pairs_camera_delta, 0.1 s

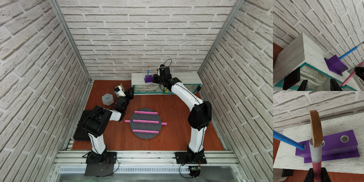R 150 -105 908, -29 -23 93, 93 17 33, 8. L -53 -12 901, 26 -77 58, 61 -33 -72, 33. Camera 879, 0 -63 -78

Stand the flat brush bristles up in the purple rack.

R: position x=+6 y=-33 z=-30 rotation rx=+13.5 ry=+2.5 rz=-9.0 grip=-8 | L: position x=-18 y=-6 z=-5 rotation rx=+0.0 ry=-6.5 rz=+14.2 grip=+1
